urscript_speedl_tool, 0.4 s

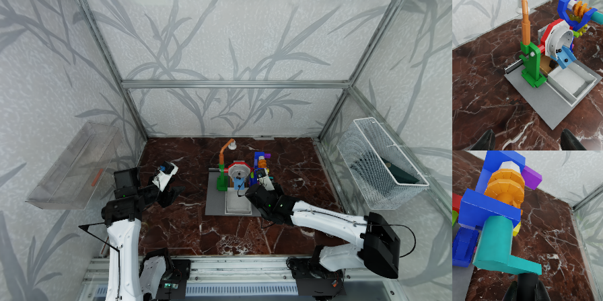R 199 711 406, 27 43 86, 86 -51 -2, 15. L -184 615 347, 55 54 63, 75 1 -66, 54. Camera 894, 0 77 64, 100 0 0

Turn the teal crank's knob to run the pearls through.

speedl(in_tool([-0.016, -0.038, 0.006, -0.02, -0.03, -0.05]), a=5) # right
rq_move(255) # right
speedl(in_tool([0.000, 0.000, 0.000, 0.00, 0.00, 0.00]), a=5) # left
rq_move(106) # left
